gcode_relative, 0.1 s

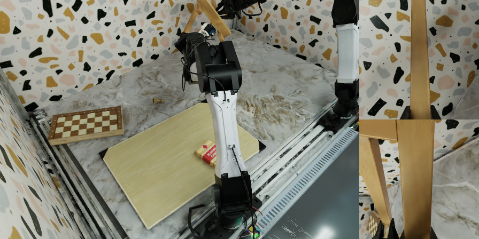R 555 -186 237, 71 45 -54, -12 -68 -72, 18. L 569 -32 187, 87 -49 9, -25 -59 -77, 18. Camera -136 583 637, 55 -46 -70, -64 -77 0

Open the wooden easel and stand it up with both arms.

T1 G91 G1 X0.4 Y0.0 Z-0.4 A0.0 B0.0 C0.0 S0.0
T2 G91 G1 X15.0 Y-0.2 Z-4.5 A-0.7 B-2.3 C-3.3 S13.7
